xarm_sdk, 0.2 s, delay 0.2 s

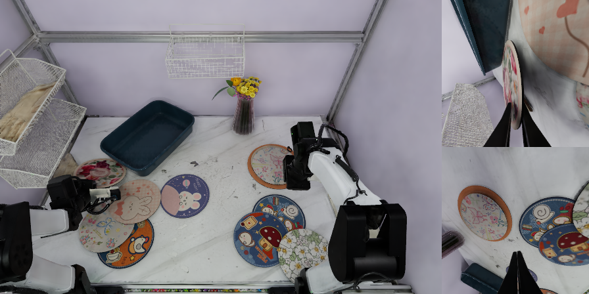R 316 -288 129, 26 3 -97, -97 4 -26, 0. L 342 379 57, 81 11 -58, -59 7 -81, 12. Camera -129 -74 824, 64 1 -76, 0 -100 0
right.set_servo_cartesian([315.9, -288.0, 129.2, -165.1, 2.0, -91.8])
right.set_gripper_position(0)
left.set_servo_cartesian([342.5, 379.1, 56.7, -125.7, 7.0, -87.1])
left.set_gripper_position(114)

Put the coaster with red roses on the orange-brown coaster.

right.set_servo_cartesian([315.9, -288.0, 129.2, -165.0, 2.1, -91.7])
left.set_servo_cartesian([347.8, 373.5, 73.4, -121.3, 6.5, -88.3])
left.set_gripper_position(0)
